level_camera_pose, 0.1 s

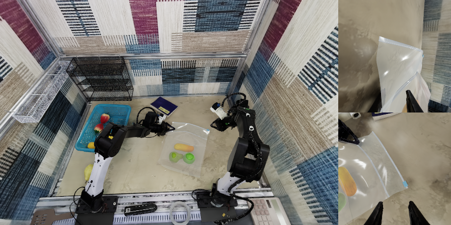R 251 727 483, -46 79 40, 77 13 63, 36. L 2 858 523, 89 44 14, 45 -89 -4, 29. Camera 883, -2 79 62, 100 2 0
R563682371454579540577513563036 L501714381589544514545411496029

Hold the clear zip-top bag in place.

L500716382588545515546411495021
